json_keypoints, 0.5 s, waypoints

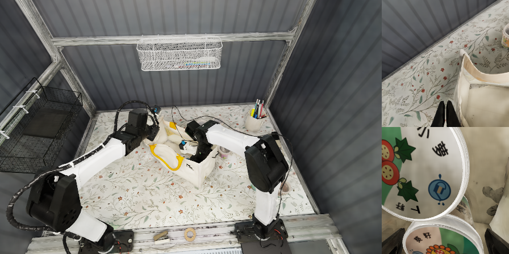R 269 -80 84, -10 14 -98, 78 -60 -17, 91. L 438 129 203, 81 -18 -56, -43 -83 -36, 5. Camera -115 -22 825, 64 -4 -76, -7 -100 -1
{"right": {"points": [280.7, -96.6, 202.4, 225.4, -46.1, 93.4, 312.0, -113.2, 75.0]}, "left": {"points": [340.9, 150.0, 270.8, 432.1, 118.1, 198.5, 443.1, 139.1, 207.6]}}

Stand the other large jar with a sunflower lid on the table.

{"right": {"points": [277.7, -98.9, 200.5, 219.5, -51.1, 91.5, 307.6, -118.4, 72.9]}, "left": {"points": [340.9, 150.0, 270.9, 433.3, 120.3, 199.5, 442.0, 136.8, 206.7]}}
